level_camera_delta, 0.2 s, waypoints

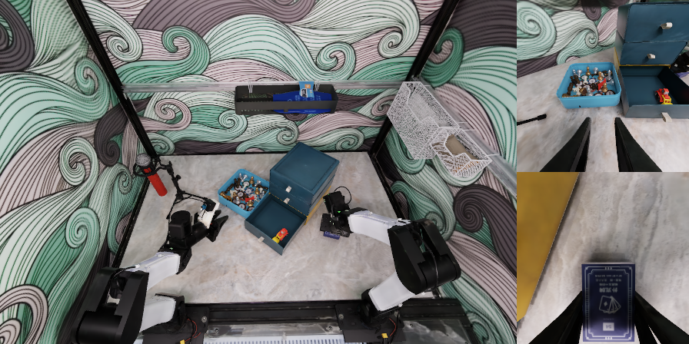R 288 855 446, 12 91 39, 96 0 -28, 59. L -143 753 439, 59 34 73, 78 0 -63, 32. Camera 871, -1 76 65, 100 1 0

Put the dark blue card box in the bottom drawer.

R499493501501500500497 L500500500500500500501
